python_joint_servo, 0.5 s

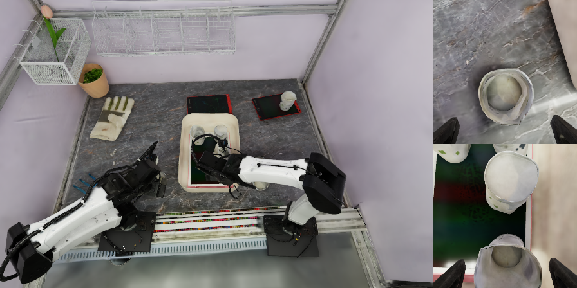R joints 67 90 56 -41 27 57, 194 -44 89, 50 3 -86, 9 -100 1, 91. L joints -43 34 21 -51 -16 -28, 139 227 65, 46 -9 -88, -21 -98 -1, 91. Camera -171 -7 916, 50 -1 -87, 2 -100 2
right.servo_j([1.168, 1.570, 0.976, -0.707, 0.475, 0.993])
right.gripper.move(0.091)
left.servo_j([-0.756, 0.588, 0.358, -0.899, -0.278, -0.490])
left.gripper.move(0.091)

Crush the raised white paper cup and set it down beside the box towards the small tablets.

right.servo_j([1.168, 1.577, 0.964, -0.696, 0.459, 0.990])
right.gripper.move(0.092)
left.servo_j([-0.767, 0.585, 0.380, -0.900, -0.291, -0.505])
